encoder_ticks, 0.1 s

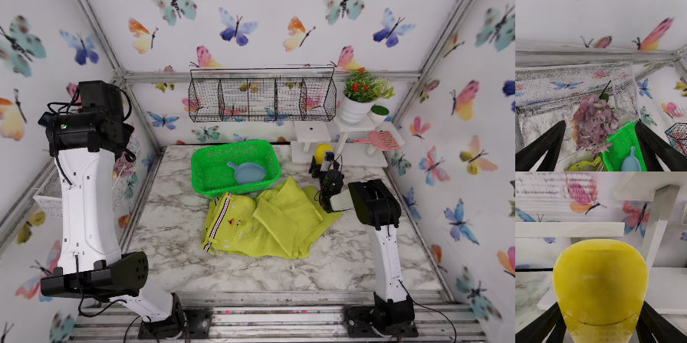R joints 10 144 75 70 12 -2, 607 -239 77, 100 -5 1, -5 -100 1, 73. L joints 9 97 129 -82 -34 -59, 342 454 411, 44 64 -63, 90 -29 33, 95. Camera -51 60 798, 63 0 -77, -1 -100 0
2159,3688,2902,2840,2182,2031,73,2155,3155,3520,1115,1663,1372,95

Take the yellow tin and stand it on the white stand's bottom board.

2153,3743,3017,2767,2181,2031,67,2216,3215,3570,1056,1797,1390,96
